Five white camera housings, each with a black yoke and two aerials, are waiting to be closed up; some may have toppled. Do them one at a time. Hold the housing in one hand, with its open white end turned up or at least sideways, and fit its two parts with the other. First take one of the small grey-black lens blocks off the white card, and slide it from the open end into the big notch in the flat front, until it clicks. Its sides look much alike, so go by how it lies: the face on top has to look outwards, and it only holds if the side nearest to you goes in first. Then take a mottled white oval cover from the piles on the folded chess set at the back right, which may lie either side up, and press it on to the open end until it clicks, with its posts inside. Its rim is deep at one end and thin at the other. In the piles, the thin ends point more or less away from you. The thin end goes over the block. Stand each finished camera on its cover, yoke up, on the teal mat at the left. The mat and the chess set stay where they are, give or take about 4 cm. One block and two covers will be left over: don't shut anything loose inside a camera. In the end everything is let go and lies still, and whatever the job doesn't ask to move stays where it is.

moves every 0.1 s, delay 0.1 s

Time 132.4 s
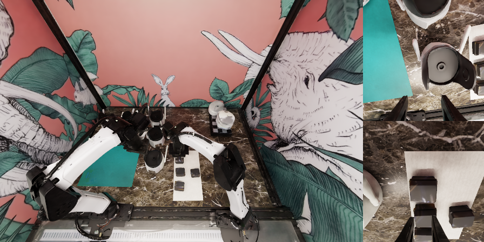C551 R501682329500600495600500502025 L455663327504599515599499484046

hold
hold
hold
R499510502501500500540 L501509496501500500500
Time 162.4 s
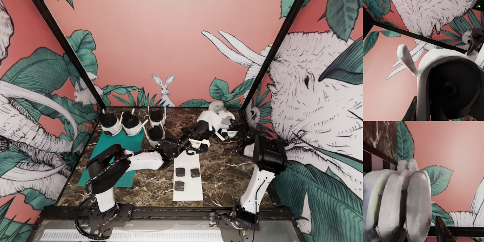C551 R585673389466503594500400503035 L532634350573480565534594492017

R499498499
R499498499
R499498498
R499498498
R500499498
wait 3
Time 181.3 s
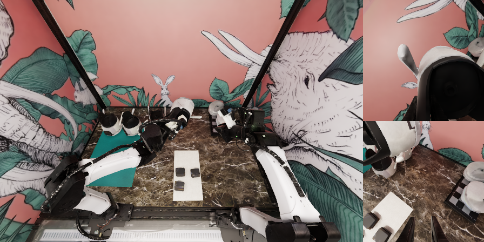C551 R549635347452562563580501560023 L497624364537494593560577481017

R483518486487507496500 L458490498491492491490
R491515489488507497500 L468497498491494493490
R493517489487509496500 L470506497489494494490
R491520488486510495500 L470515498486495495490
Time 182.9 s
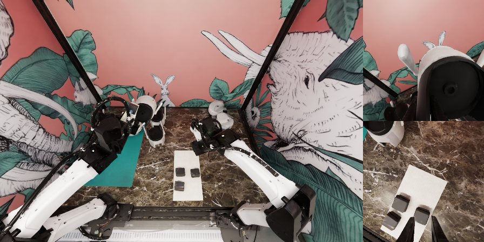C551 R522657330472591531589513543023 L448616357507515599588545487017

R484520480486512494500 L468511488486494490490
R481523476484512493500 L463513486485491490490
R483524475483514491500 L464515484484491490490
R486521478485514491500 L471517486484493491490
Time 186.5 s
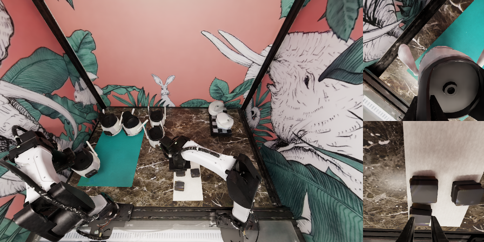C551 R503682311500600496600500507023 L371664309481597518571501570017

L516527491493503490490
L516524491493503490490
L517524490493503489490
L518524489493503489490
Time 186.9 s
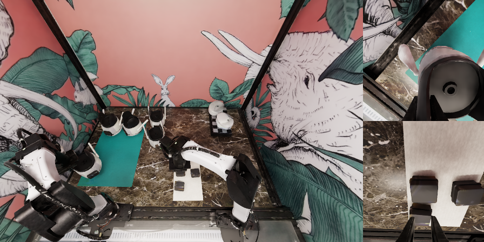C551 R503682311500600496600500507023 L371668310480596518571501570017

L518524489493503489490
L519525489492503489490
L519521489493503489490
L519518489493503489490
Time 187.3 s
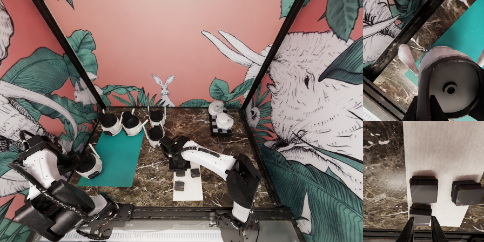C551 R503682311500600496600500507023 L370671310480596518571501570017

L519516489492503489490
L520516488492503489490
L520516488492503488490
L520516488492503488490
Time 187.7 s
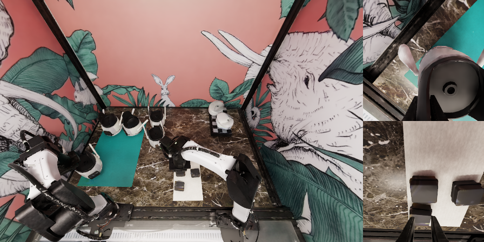C551 R503682311500600496600500507023 L370672310480596518571501570017

L520515488492503489490
L518513489493502490490
L514509490495502492490
L509504494497501495490
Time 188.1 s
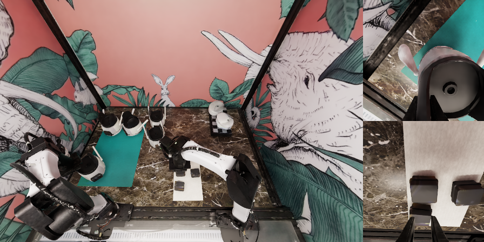C551 R503682311500600496600500507023 L373675308487598514572500569017

L506502497498501497490
L503501498
hold
hold
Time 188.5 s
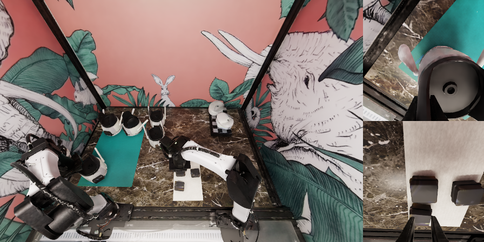C551 R503682311500600496600500507023 L375676307490599513573499568017

hold
L499500500500500501530
L499500500500500500530
L499500500500500501525
hold
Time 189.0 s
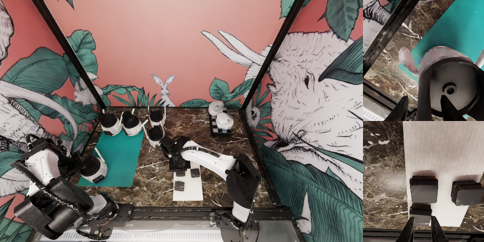C551 R503682311500600496600500507023 L376676307491599513573498568045

hold
L499500498
L499500498
L499500498
hold
L501485497
L503470495
L506449496
L510436496501500502500
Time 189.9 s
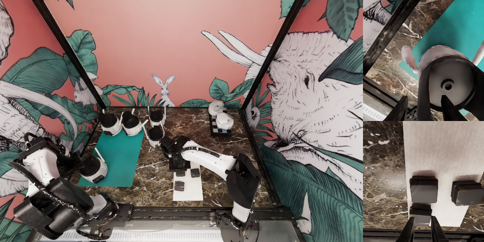C551 R503682311500600496600500507023 L375671307490599513573498568046

L522439507503503504500
L534447518504505504500
L540466525505505503500
L535479526505503502500
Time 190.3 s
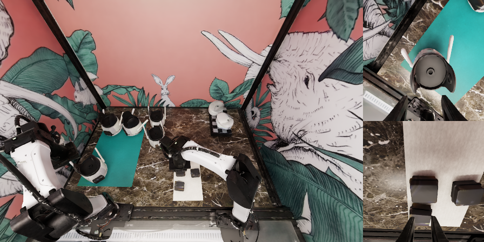C551 R503682311500600496600500507023 L382652313486597520579499562046

L530487525506500502500
L517490518505497502500
L517490520506497501500
L520491524506498501500
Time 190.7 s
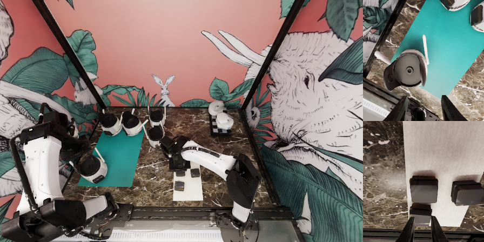C551 R503682311500600496600500507023 L393650320487596523583497556046

L528492530507501501500
L519494524506499501500
L519497523504498500500
L522499525502498500500
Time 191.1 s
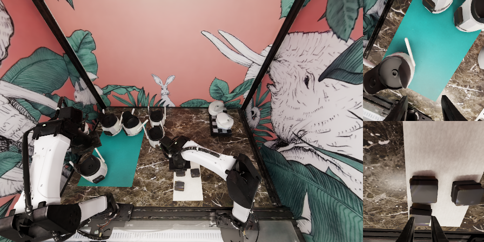C551 R503682311500600496600500507023 L402649326489596527586495551046

L531501529501501499500
L521500523
L520499522500498500500
L524499523499498501500
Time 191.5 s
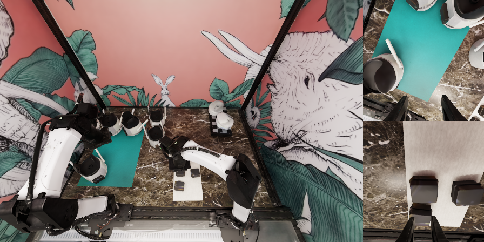C551 R503682311500600496600500507023 L411651332492596526588495547046

L532500527497500501500
L523502518497498501500
L521501517497497502500
L523500519498497503500
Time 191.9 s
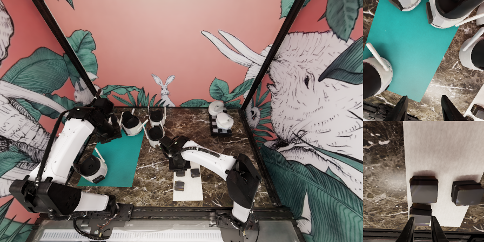C551 R503682311500600496600500507023 L421652339493597523590496543046

L531500525498499504500
L522502518499498503500
L521502517500498503500
L524500518502498504500
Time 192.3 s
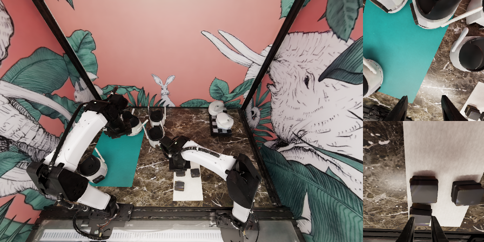C551 R503682311500600496600500507023 L430653345492597521591499541046

L532499524503499504500
L524502519502498503500
L522504518503497503500
L525503519505497503500
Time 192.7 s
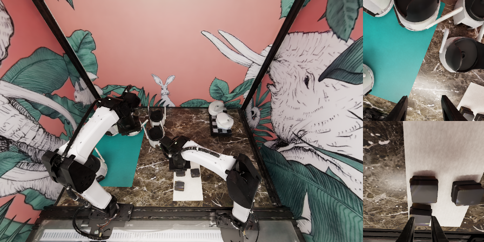C551 R503682311500600496600500507023 L440653351491597522593500538046

L532503523507498503500
L526503519505498502500
L519507518505497502500
L514508518506497501500
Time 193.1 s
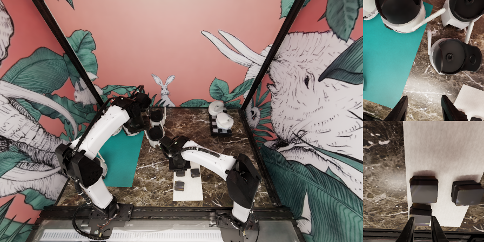C551 R503682311500600496600500507023 L449655355490596525593500536046

L514509518506497501500
L516510516506498501500
L512510513504498501500
L506511511503498502500
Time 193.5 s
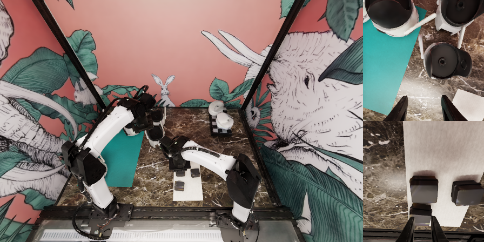C551 R503682311500600496600500507023 L454657358490595529593499536046

L501513509502497502500
L499515508501497502500
L498516507500497502500
L498515508501498502500
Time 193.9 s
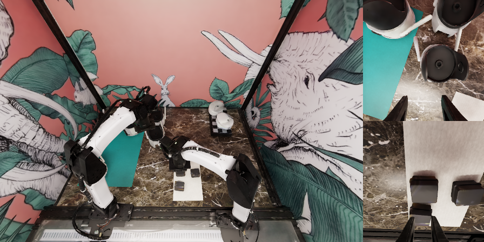C551 R503682311500600496600500507023 L455659360490595531593498536046

L497515508501498502500
L498512507500498502500
L498508506
L498506505
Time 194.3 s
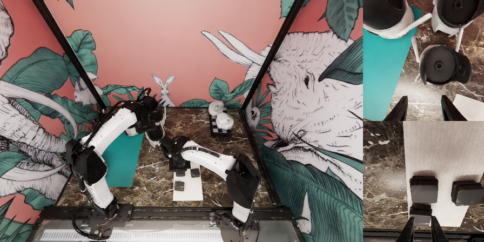C551 R503682311500600496600500507023 L455662361490595531593498536046

L498505505
L498505504
L497505504
L498504504
L498502503
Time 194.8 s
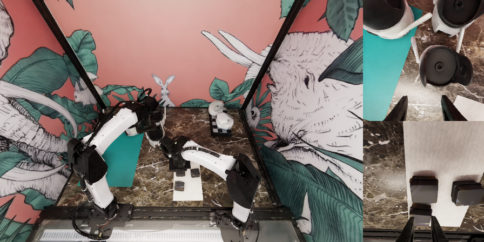C551 R503682311500600496600500507023 L455663361490595530593499536046

L498500502
L499499501
hold
hold
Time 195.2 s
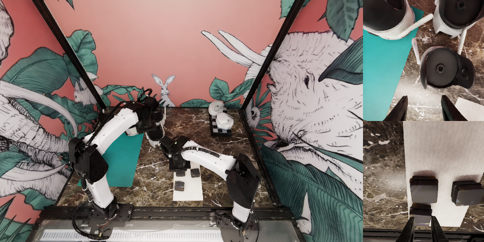C551 R503682311500600496600500507023 L455663362488595530593500537046

hold
R501510501500501500540 L499507500503500500500
R501520502500502500540 L498516500505500501500
R501528502500501500524 L496526503505500501500
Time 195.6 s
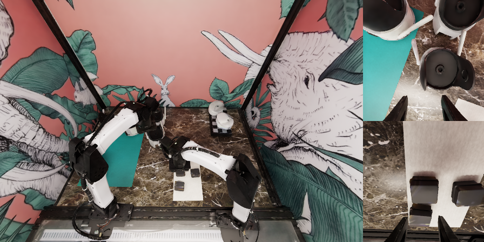C551 R503683310500600496600500507052 L455665362488594531593500538046

R499528503 L497522508506500500500
R497522505 L499512513507500498500
R496514505 L499508514507501498500
R496509505 L498509511505501499500
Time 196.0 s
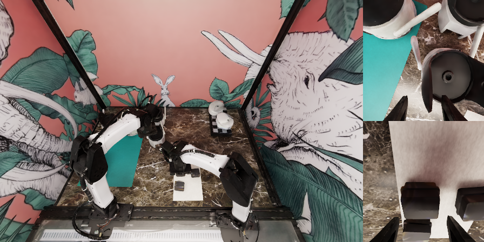C551 R504691310502600495600499507065 L453674363486594532592500539046

R497507504 L498511507502502499500
R499507503 L499511505
R500507503 L499511504
R500505502 L500513502499503501500
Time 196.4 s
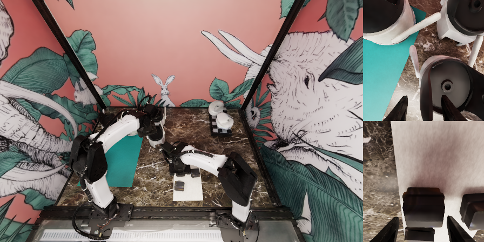C551 R503694310500600496600500507065 L452676366487592536592497540046

R500503502 L500515501499503501500
R500501502 L500515500499503501500
R501501502 L499514500498503501500
R501501501 L499510500499503501500
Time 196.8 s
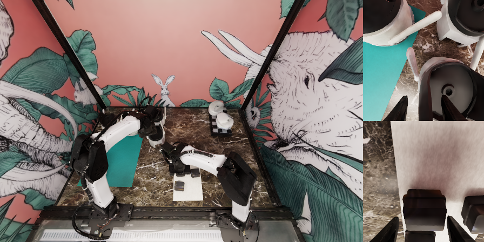C551 R503694311500600496600500507065 L452679367487592536592497540046

L500507500499503501500
L500506498498503501500
L500505497498503501500
L500505497498503501500
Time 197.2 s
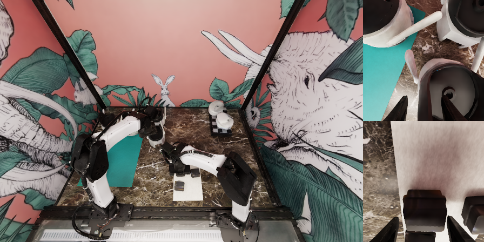C551 R503694311500600496600500507065 L452680368487592536592497540046

L500505497498502501500
L500505497
L500504498
L500503498
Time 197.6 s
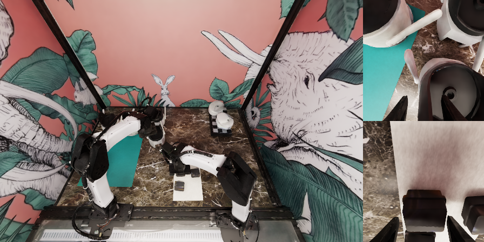C551 R503695311500600496600500507065 L452681368487592536592498539046

L501501499
hold
hold
hold
R500500500500501500460 L501500499500500499460
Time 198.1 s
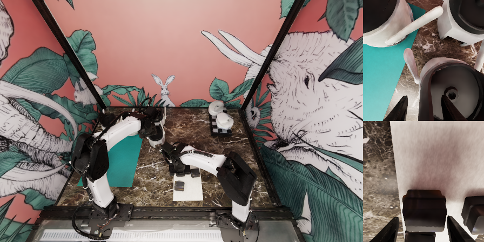C551 R503695311500600496600500507065 L452681367487593535592499538046

R501500500500501500460 L501500499500500499460
R500500500500501500460 L501500499500500499475
R500499501500500500460 L500500498500500500485
R500499501500500500460 L500501498499500500484
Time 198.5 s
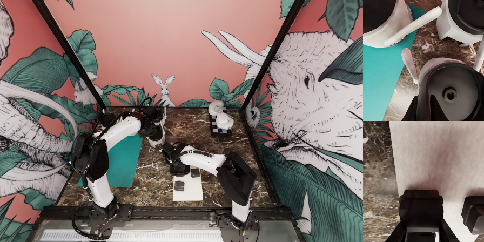C551 R503695310500600496600500506041 L452681368487593536592498538017

R500499500500500500460 L500501498499500500484
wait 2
R500489501 L508487494
R500479501 L515474489
R500464501 L522454485501500499490
R500451502 L529435486504499497490
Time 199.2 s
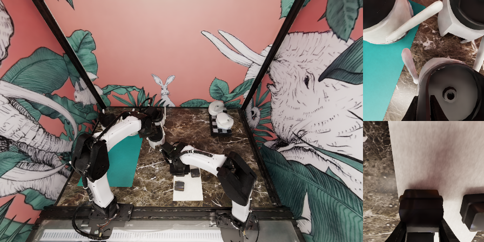C551 R503693310501600495600499506041 L453680365486594532593501537017

R505443505502501504490 L535430493511496489490
R512439506502501507490 L536434496516493483490
R519440509504502511490 L535449495517492479490
R522442513506501513490 L537454498518491476490
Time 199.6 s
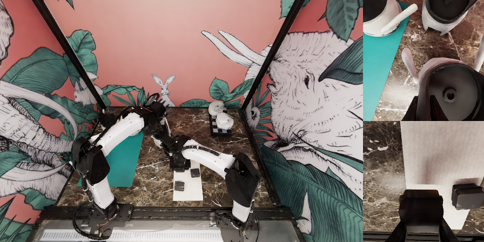C551 R504681313498600496600503503041 L464667361492593536593494537017

R516456509505499511490 L531461503517492479490
R517461511506498513490 L535466507518492477490
R518464513508498515490 L539467509519492474490
R514469511507498513490 L534468509518493477490
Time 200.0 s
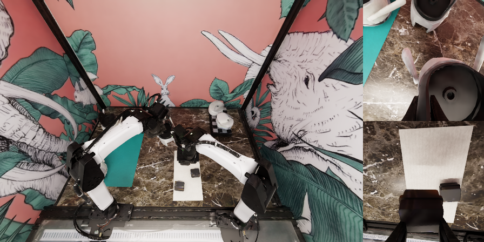C551 R511669318487599501599513499041 L472663358502590543588478542017

R518469513510498514490 L539463512520493474490
R519470515511497514490 L542459515522492471490
R524470516513497516490 L547460515522490468490
R528466521517499517490 L550459516523490466490
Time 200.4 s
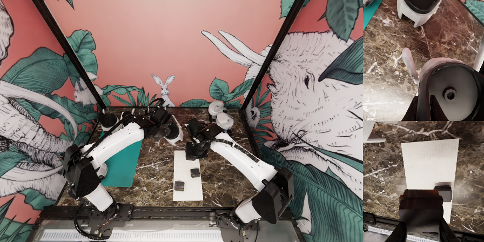C551 R519663322477597507597524497041 L480664357512585550582462544017

R515472515515497514490 L540457518520492471490
R513472515515496513490 L538456520521491470490
R515472517516495513490 L539454522522489468490
R513476514514496511490 L534455519520491472490
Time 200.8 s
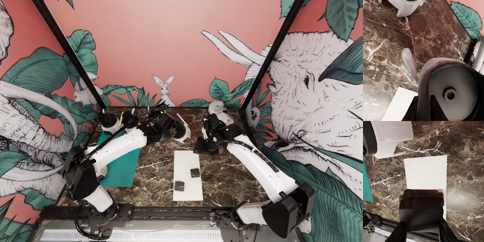C551 R528657327466593517594535496041 L490665358523578558571445545017

R517471517516497512490 L535454520521490471490
R517468519518496513490 L536453525522489470490
R512472516516496512490 L530456524520489473490
R514469520517496512490 L532459524520489472490
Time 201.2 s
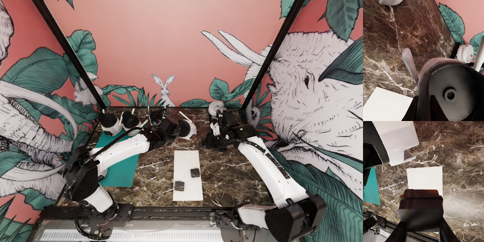C551 R537652332459587526590544495041 L498665360531568566557431544017

R513466522517496513490 L533463526520488471490
R510468520516495512490 L529466524519489474490
R512464525518496512490 L529467524519488473490
R510460530519495513490 L529463525520487471490
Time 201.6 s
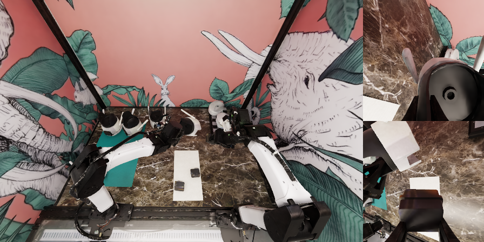C551 R545649337452581534585552496041 L504666363535558574544420542017

R506462528518495512490 L525459523520488472490
R509462534519496512490 L525459522520488471490
R508462535520495513490 L524459522521487470490
R505464531519495511490 L522457520520488472490
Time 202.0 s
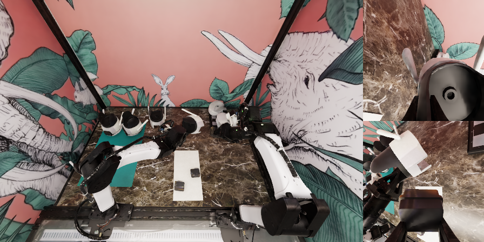C551 R550644344444572541579562499041 L510668367535546581529412538017

R509463535520495511490 L521459517520488470490
R509461537521494511490 L520457515521488468490
R508463533520494510490 L517456513520490470490
R510465535522494510490 L516456509520490469490
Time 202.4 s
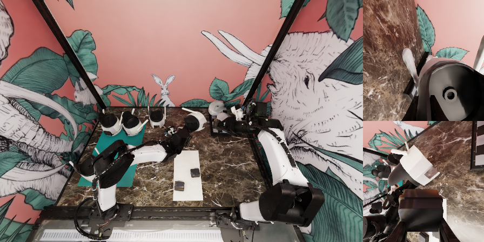C551 R555640354438562547572570503041 L515669371534533588512406530017

R509466536523493510490 L515455506520490467490
R507466532522494508490 L513453505519491469490
R504470534523494508490 L512454501519492468490
R499471531522493507490 L510452498519493467490
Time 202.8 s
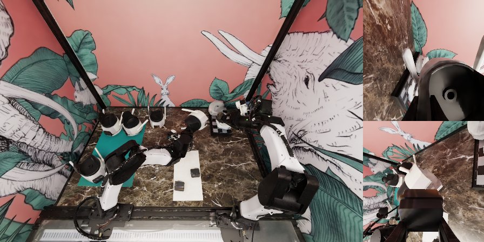C551 R560638363432551553565575510041 L519670371532519593496402522017

R498473528521494506490 L508452498518494468490
R493479523517495505490 L506454496516495470490
R489480518516495503490 L504454495515496471490
R486483513514495502490 L503455495514496473490
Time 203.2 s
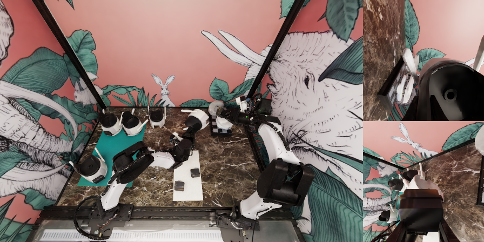C551 R560636371429542556561577520041 L522668370530507595481403513017

R485488510511496502490 L503458494513497475490
R487491507509496502490 L502461495511498478490
R488491506508496501490 L502462496510498480490
R489490505508497501490 L502463496510499480490
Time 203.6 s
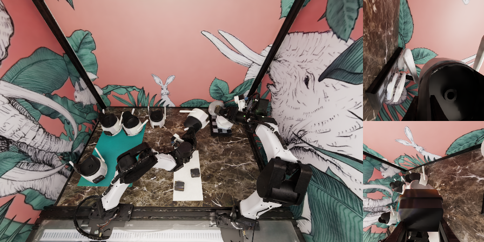C551 R558636373427538557559577524041 L522666369528499596471405507017

R487490505508497500490 L502465495510499481490
R486492504507497500490 L503467494509499481490
R488490504507497500490 L503467494509500482490
R492490504507498500490 L503466495508500483490
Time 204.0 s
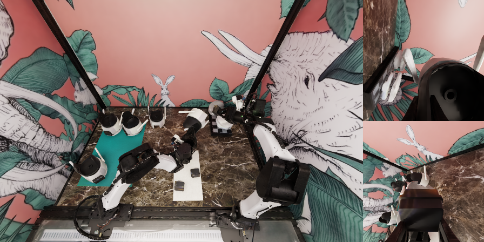C551 R555637374426537556558578525041 L522665368526495596465406505017

R496490504507499499490 L502466497508500485490
R496491503507499499490 L502468498507500486490
R496490503507499499490 L502468498507500487490
R496490503507499499490 L503468498507501487490
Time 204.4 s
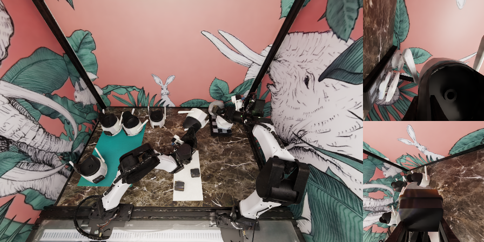C551 R554637374426536557558578525041 L521665368525493597463407503017

R497490502506499499490 L503470498507501488490
R498491501505499499490 L503473498506501489490
R499493500503499499490 L501479499505500492490
R499495499 L500486499503500495490
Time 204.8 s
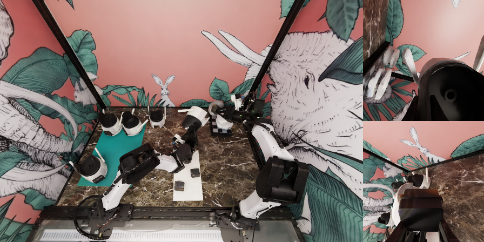C551 R554636375426535558558576529041 L522660368525487596456410500017

R499496499 L499493500
R500496499 L500498500
R500496499
R500496499
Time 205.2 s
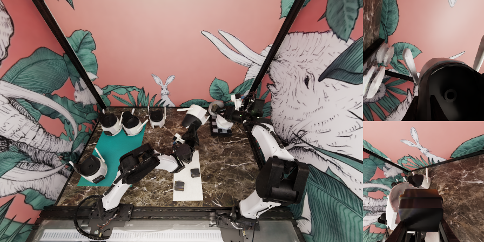C551 R553636375426534558558576529041 L522657368524485596452412498017

R500496499
R500496499
R500496499
R500496499
